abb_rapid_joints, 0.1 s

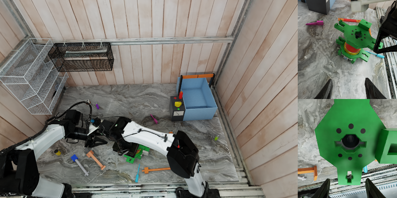R joints 61 112 99 -75 1 81, 185 23 130, 1 1 -100, -35 -94 -1, 59. L joints -4 87 52 -45 58 64, 259 143 139, 3 -85 -53, -96 -16 21, 51. Camera -115 -96 903, 63 1 -78, -2 -100 -3
T_ROB_R: MoveAbsJ [61.4,112.1,99.2,-75.3,1.1,81.4], vmax, fine, tool0;
T_ROB_R: g_MoveTo 58.9;
T_ROB_L: MoveAbsJ [-3.7,86.6,52.4,-45.3,57.6,63.8], vmax, fine, tool0;
T_ROB_L: g_MoveTo 51.4;

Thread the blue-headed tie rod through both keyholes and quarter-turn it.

T_ROB_R: MoveAbsJ [61.7,111.7,101.7,-78.6,1.2,81.6], vmax, fine, tool0;
T_ROB_R: g_MoveTo 59.3;
T_ROB_L: MoveAbsJ [0.8,88.5,57.1,-56.4,47.5,43.5], vmax, fine, tool0;
T_ROB_L: g_MoveTo 51.9;
